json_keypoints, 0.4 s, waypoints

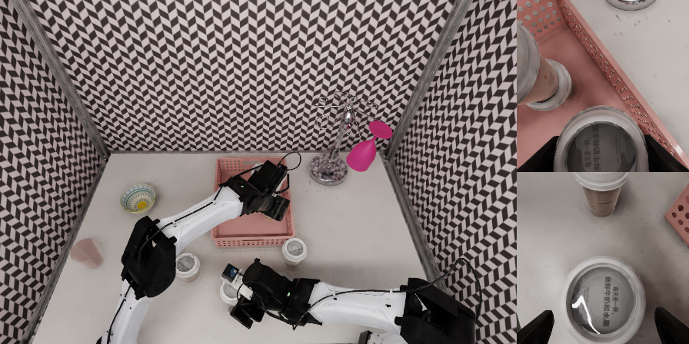R 159 12 66, 30 58 -76, 89 -45 0, 93. L 413 -79 124, 49 -30 -82, -54 -84 -1, 72. Camera -104 -26 884, 64 -1 -76, -1 -100 1
{"right": {"points": [123.6, -57.8, 157.0, 108.8, 37.6, 65.9, 209.9, -13.7, 66.3]}, "left": {"points": [354.4, -43.0, 222.5, 388.4, -117.4, 123.4, 437.6, -39.9, 124.7]}}

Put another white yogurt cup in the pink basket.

{"right": {"points": [131.3, -44.1, 151.8, 117.7, 55.0, 64.4, 219.0, 3.6, 64.3]}, "left": {"points": [361.9, -44.7, 187.1, 397.9, -120.1, 90.2, 446.1, -45.3, 90.7]}}
